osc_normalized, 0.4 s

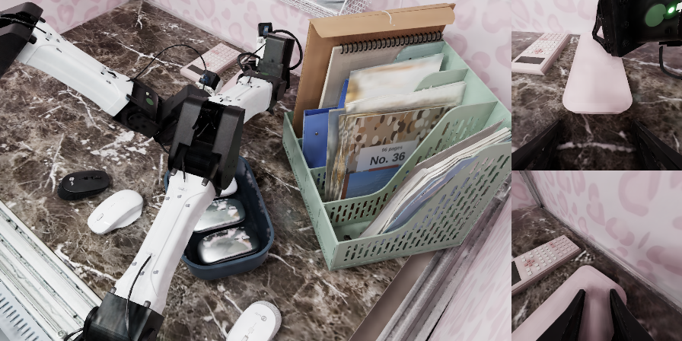R 667 -12 42, 63 64 -44, 72 -70 1, 31. L 478 -27 13, 84 14 -52, 16 -99 -1, 89. Camera -39 -567 691, 51 41 -75, 64 -77 1

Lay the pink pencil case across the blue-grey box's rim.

[-0.069, -0.021, -0.023, 0.005, 0.007, -0.009, 0.32, 0.100, 0.018, 0.006, 0.000, 0.000, 0.000, -1.00]
